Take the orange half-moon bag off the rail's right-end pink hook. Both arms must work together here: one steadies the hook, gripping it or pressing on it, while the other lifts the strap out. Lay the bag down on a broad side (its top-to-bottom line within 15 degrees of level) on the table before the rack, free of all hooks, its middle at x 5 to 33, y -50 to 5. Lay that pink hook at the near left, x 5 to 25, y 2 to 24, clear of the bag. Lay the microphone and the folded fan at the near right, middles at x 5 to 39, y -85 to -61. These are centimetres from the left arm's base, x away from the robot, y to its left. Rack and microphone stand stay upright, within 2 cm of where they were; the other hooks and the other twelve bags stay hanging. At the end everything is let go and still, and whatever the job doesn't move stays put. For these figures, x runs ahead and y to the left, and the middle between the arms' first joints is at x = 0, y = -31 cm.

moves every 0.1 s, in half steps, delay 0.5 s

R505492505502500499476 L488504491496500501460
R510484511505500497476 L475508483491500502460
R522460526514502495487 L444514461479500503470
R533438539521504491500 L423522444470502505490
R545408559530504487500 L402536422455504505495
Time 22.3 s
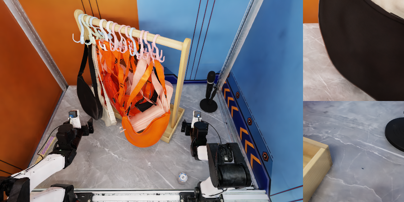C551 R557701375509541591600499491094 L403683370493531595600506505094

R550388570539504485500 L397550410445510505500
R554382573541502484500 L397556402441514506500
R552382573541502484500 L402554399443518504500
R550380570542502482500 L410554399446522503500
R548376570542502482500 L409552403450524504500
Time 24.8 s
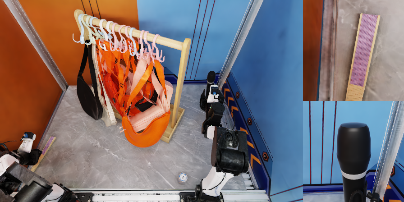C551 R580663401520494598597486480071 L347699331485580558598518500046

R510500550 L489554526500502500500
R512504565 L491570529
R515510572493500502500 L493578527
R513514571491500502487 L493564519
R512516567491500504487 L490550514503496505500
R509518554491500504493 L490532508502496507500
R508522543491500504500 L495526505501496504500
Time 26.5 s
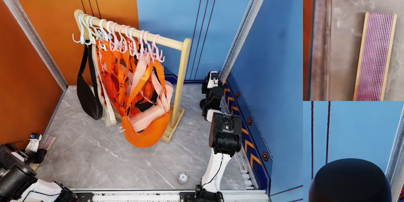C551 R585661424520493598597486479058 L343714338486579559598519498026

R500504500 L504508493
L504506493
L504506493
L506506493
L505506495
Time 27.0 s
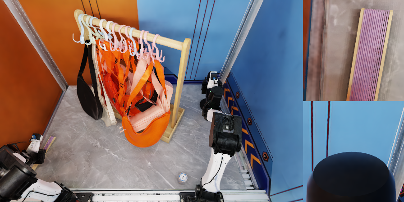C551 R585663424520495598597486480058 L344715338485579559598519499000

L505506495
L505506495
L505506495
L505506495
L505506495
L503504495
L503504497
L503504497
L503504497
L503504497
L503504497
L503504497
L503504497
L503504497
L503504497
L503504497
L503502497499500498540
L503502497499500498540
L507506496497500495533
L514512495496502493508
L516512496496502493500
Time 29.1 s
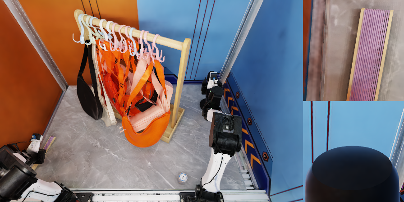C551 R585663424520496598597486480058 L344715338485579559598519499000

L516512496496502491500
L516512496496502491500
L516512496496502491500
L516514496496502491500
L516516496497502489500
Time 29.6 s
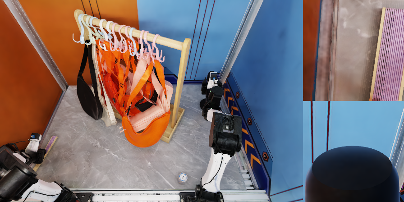C551 R585663424520496598597486480058 L342714338482578560597523500044

L518518494497502487500
L518522494496502484500
L518524494496502483500
L520528495496504483500
L520528495496502483500
L520530493494502484500
L520528493493502486500
L518528492493502486500
L519528490493502486460
L519528490493502486460
L511524490492500492474
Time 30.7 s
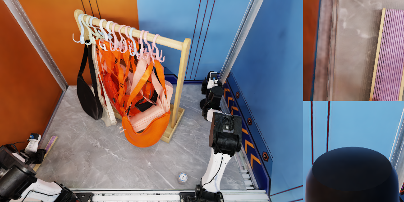C551 R585663424520496598597486480058 L342714339484578561598520500044

L500518492492498498500
L500518492492498498500
L498518491492498498500
L498518491492498498500
L498518491492498498500
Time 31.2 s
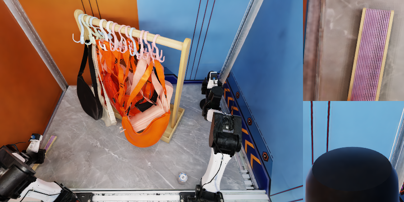C551 R585663424520496598597486480058 L345715339490578562599514498000

L498518491492498498500
L498518491492498498500
L498518491492498498500
L498518491492498498500
L498518491492498498500
L498518491492498498500
L498518491492498498500
L498518491492498498500
L498518491492498498500
L498518491492498498500
L498518491492498498500
L498518491492498498500
L500508492492498498500
L500498492492498498500
L502488492492498498500
L502478492492498498500
L501480496494498499540
L497480503500500502540
L494480509503500503536
L487476517509502506512
L483474518511502507506
L481474520510500509500
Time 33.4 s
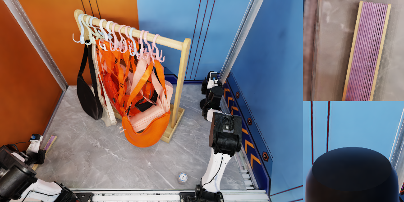C551 R585663424520496598597486480058 L346715336490581558599512499013

L477470525512502509500
L477470527514502510500
L477474525514502510500
L480480524512502509500
L487492519511502507500
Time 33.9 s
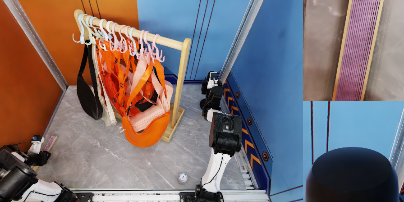C551 R585663424520496598597486480058 L348717334493585553600508499049

L492502515509502504500
L497510512508502502500
L502522507
L507524504
L509522504
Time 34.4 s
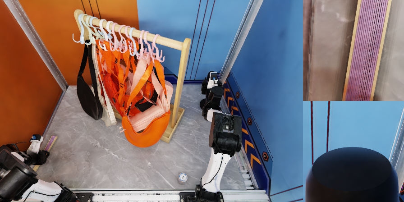C551 R585663424520496598597486480058 L346715336490583555599512499049

L510516502
L510516501
L513516497
L513516497
L514516495
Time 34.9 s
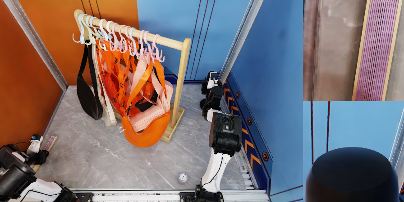C551 R585663424520496598597486480058 L344716337488581557599515500049

L514516495
L514516495498500493500
L512516493498500493500
L512516493495500495500
L513516491495500495500
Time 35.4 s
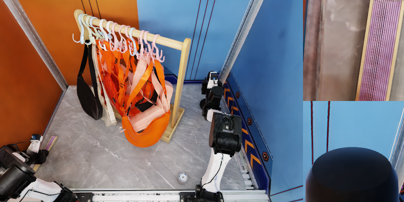C551 R585663424520496598597486480058 L344716338488580558599516499049

L511516488493500494500
L511516488493500494500
L511516488493500494500
L509514490493500496500
L509514490493500496500
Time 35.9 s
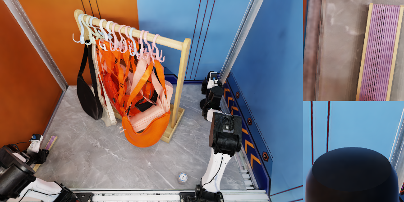C551 R585663424520496598597486480058 L344716338488579560599516499049

L509514490493498496500
L509514490493498496500
L513514491494500492500
L517514492493500488500
L520514493494500484500
L523514491492500482500
L521512491492500483460
L521512489491500485460
L509508490491498494468
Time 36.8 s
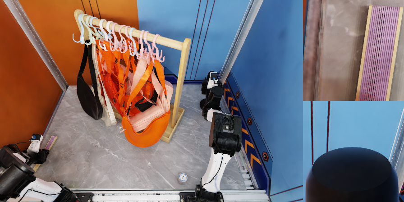C551 R585663424520496598597486480058 L344716339488579561599515499049

L502508490491498496475
L502508490491498496475
L502508490491498496475
L502508490491498496490
L502508490493498496490
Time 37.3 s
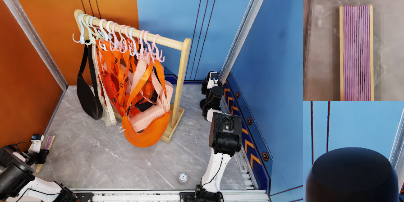C551 R585663424520496598597486480058 L347717339494579561600509498025

L502508490493498496490
L502508490492498498490
L502508490492498498490
L503508488492498498490
L502508490493498496490
L504508491493498496490
L502508490492498498490
L502508490492498498490
L502508490492498498490
L503508488493498496490
L502508490492498498490
R500500500500500500495 L502508490492498498509
R500500500500500500495 L502508490492498498500
R500500500500500500495 L503508488493498496500
R500500500500500500495 L504508491493498496500
R500502500500500500495 L504508491493498496500
R500500500500500500495 L504508491493498496500
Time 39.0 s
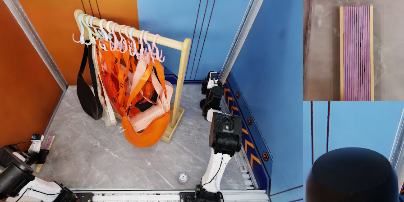C551 R585663424520496598597486480056 L347717339494579561600508498025

R500500500500500500495 L504506491493498496500
R500502500500500500495 L504506491495498497500
R500500500500500500495 L504506493
R500502500500500500495 L504506493
R500502500500500500495 L504506493
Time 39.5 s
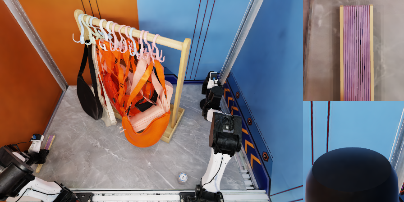C551 R585663424520496598597486480048 L347717339495579561600508499025

R500502500500500500495 L504506493
R500502500500500500495 L504506493
R500498502500500500509 L504502491
R500494502 L505498489
R500490502 L508486484
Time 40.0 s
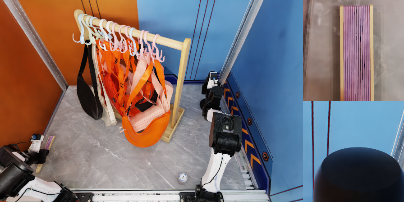C551 R585663424519496598597486480042 L347717339495580560600507499025

R500486502 L510476478
R500486502 L513462474
R501486502 L506446477503502505500
R501484502 L498434483508504510500
R500484502 L491426496515506516500
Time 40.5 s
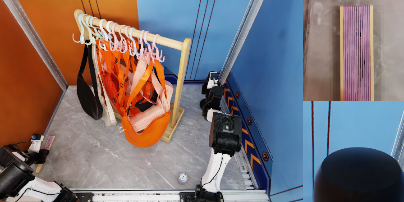C551 R585663424519496598597486480042 L347717338496580559600506499025

R500482502 L484424504520506519500
R500482502 L479424511522506520500
R500482500 L476428513524506520500
R500482500 L475432516524506520500
R500482502 L473432518525506523500
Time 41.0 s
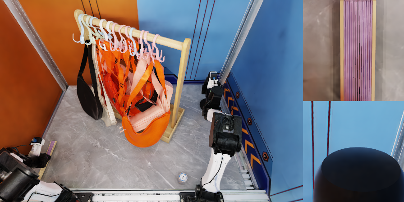C551 R585663424519497598597486480042 L354715329502587549600497501025

R500482502 L474430520527506523500
R500482502 L472430520527506525500
R500484500 L474432520527506523500
R500484500 L476434521527506523500
R500484500 L477434519527506523500
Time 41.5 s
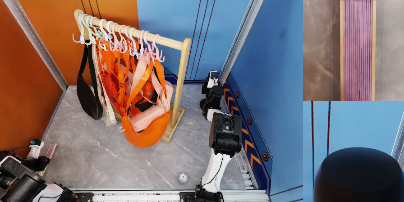C551 R585662424519497598597486481042 L357711324504588547600495501025

R498476500 L478436521527506523500
R496472499 L478438521528506521500
R496464499 L475442527528508521500
R494460500 L472446528528508521500
R492452500 L468446535530508522500
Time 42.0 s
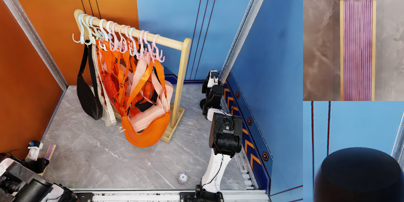C551 R585661425519497598597486480042 L359708320502588547600496502025

R492446500 L465446539531506524500
R492454500 L463446540531506524500
R494464500 L463446540531506524500
R496490501 L463446540531506524500
R498510501494502500500 L465452539527506523500
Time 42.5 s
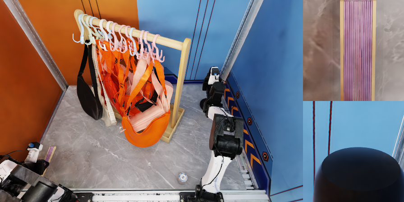C551 R584653425519495598597486480042 L361706317503589546600495501025

R500520502494502500500 L468460535524504520500
R497518503 L473472526517504515500
R497518503 L481482518510502509500
R497516503 L487490509505500505500
R498516501 L495498503
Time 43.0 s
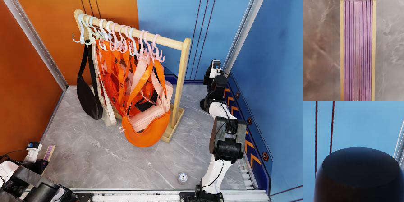C551 R583643424519493598597486480042 L360703319500586551600500500025

R500514502
R500512502 L502504499
R500512502 L503506497
R500512502 L503506497
R500512502 L503504497
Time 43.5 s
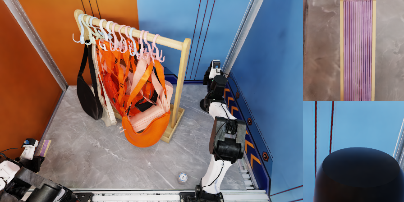C551 R583644425520494598597486480042 L356699323495581558600507499025

R501510502 L502504499
R501512502 L503504497
R500510502 L503504497
R501510502 L503504497
R500510502 L503504497
R501510502 L503504497
R500510502 L503504497
R500510502 L503504497
R500510502 L501504496
R502510500 L500504498
R500508502
R500506502
R500504500
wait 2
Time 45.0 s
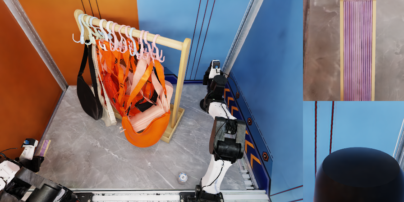C551 R583644425520494598597486479042 L356699323495582558600507499025

hold
hold
hold
hold
hold
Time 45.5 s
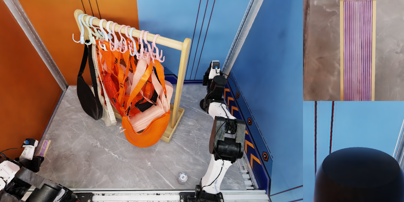C551 R583646425520495598597486480042 L356700322495582557600506499025

R498486500500500500490 L508500502500502500490
R498472500 L514500503500504500490
R492442498 L531500508500510500490
R488408497 L545498511501514502490
R481364493 L563496514501518502490
R477330486508500500490 L572496516501520502490
R476318465508500500490 L577496515500520502490
R478322447504502501490 L577498515500518502490
R484370416491504504490 L577498513500516500490
R488416392478504505490 L575498513500516500490
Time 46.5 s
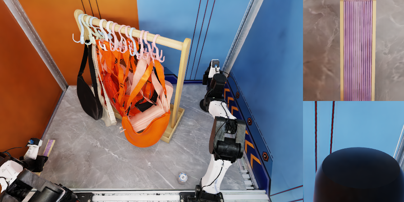C551 R582643427520500598597485481041 L363700324499582558599507492024

R504486369459504508490 L572494508500516498490
R518534356446502511490 L571492505500514498490
R536600365431500513490 L570486499501514496490
R550646376422498515490 L572484493501514494490
R542680397416496516490 L573480489504512493490
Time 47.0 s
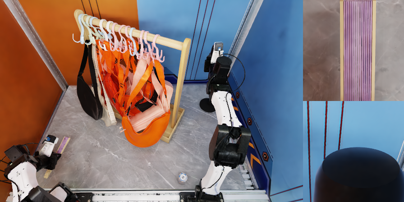C551 R577618419519501598597485481041 L379700328508581558597508475024

R529698410413492517490 L573482488502514492490
R514696419415490518490 L574482486502514492490
R512696427417488518490 L571480487502512492490
R515706432417490518490 L571480487502512492490
R516710430415490520490 L568478490504510493490
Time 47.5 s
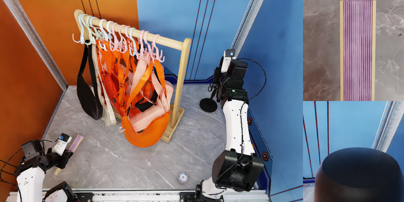C551 R586631396522538590597486483041 L395698329518580558592508461024

R515702425417492518490 L566478492504508491490
R517692426419492519490 L565474496506508491490
R517674426426494516490 L564472500508506492490
R518662428431494513490 L563468505510506492490
R515626442446494509490 L564462510515506491490
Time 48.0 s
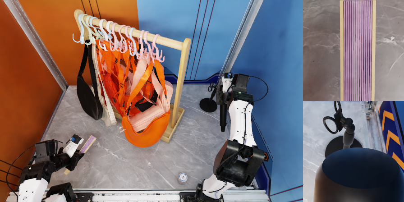C551 R591669383513580559599490492041 L412694326531577556584505446024

R514598454459496506490 L564456514517506490490
R509560471474496504490 L568452517517506490490
R507540481485498502490 L571448520517506488490
R505522487492500500490 L575442523520506486490
R505514489 L578434526523506483490
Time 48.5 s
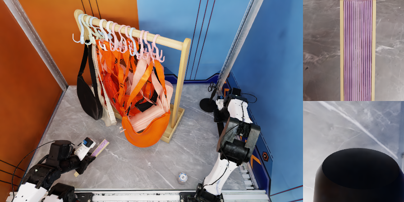C551 R594706372502599516600499499041 L427693321542577549575501434024

R501510486 L582428527523508481490
R498510483493500504490 L584428525523508481490
R499508481493500504490 L587426524521510481490
R497510479491500504490 L589426522522512479490
R497508479491500504528 L589428522522510479490
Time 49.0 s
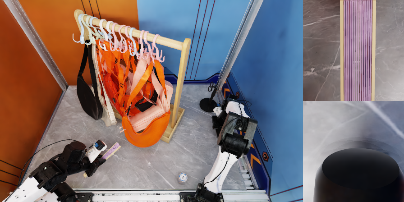C551 R595715371501600509600499500041 L441691318550575543566500425024

R497508479490500506528 L592430521520512478490
R497506481493500504519 L594438522519510480490
R496506483493500504500 L595442524518508480490
R495490488495500503500 L596452526515506481490
R496476493 L598460529515504483490
